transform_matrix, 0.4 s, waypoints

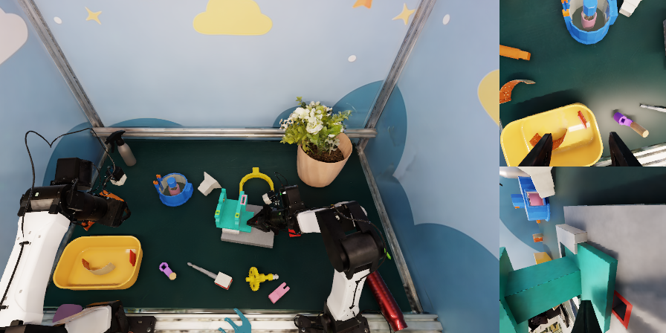R 324 -69 45, 14 85 -51, -10 -50 -86, 0. L 260 308 231, 41 -10 -91, -26 -97 -1, 55. Camera -117 -63 898, 63 0 -77, 0 -100 0
right matrix: 0.985 -0.103 0.138 0.324 -0.171 -0.497 0.851 -0.069 -0.019 -0.862 -0.507 0.045; gripper: 0.000
left matrix: 0.874 -0.256 0.413 0.260 -0.237 -0.967 -0.098 0.308 0.424 -0.012 -0.905 0.231; gripper: 0.055

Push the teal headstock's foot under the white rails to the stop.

right matrix: 0.986 -0.096 0.134 0.327 -0.165 -0.497 0.852 -0.058 -0.015 -0.862 -0.506 0.045
left matrix: 0.874 -0.255 0.413 0.260 -0.237 -0.967 -0.097 0.309 0.424 -0.013 -0.906 0.231; gripper: 0.056
